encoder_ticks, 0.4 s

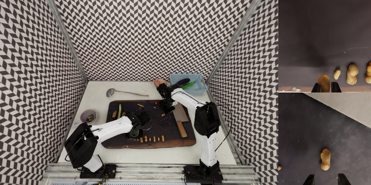R joints 28 122 102 -69 0 83, 364 -111 79, 0 0 -100, -82 -57 0, 31. L joints -51 90 59 -56 -2 -54, 180 100 73, 5 -1 -100, 7 -100 2, 14. Camera -101 74 865, 63 0 -77, 1 -100 1
2367,3431,3207,1259,2050,2995,31,1473,3067,2718,1406,2022,1430,14

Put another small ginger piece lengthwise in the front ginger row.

2367,3431,3207,1257,2050,2996,31,1471,3076,2676,1456,2012,1447,0
